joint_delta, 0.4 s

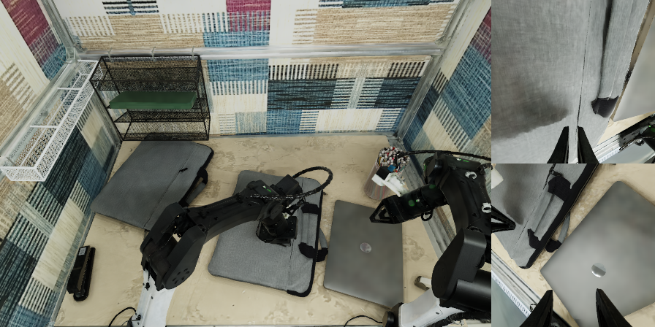R joints -20 90 76 -80 -32 -43, 273 -308 161, 12 51 -85, 39 -81 -44, 41. L joints -50 117 92 -52 17 -40, 248 -64 69, -9 -35 -93, -18 -91 36, 9. Camera -124 40 876, 64 1 -77, -1 -100 -3

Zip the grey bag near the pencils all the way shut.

R556567547571546361493 L526457448525591536491
